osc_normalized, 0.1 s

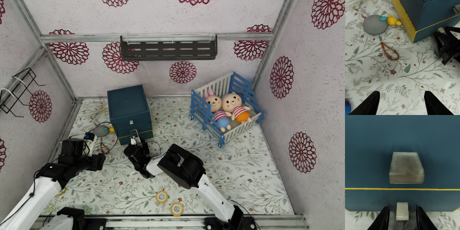R 399 115 38, 92 24 -32, 26 -97 2, 37. L 255 265 133, 63 -9 -77, -16 -99 -1, 64. Camera -139 -80 884, 64 0 -76, -1 -100 -1

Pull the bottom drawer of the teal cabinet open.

[0.000, 0.000, 0.000, 0.000, 0.000, 0.000, 0.91, 0.000, 0.000, 0.000, 0.000, 0.000, 0.000, -0.34]
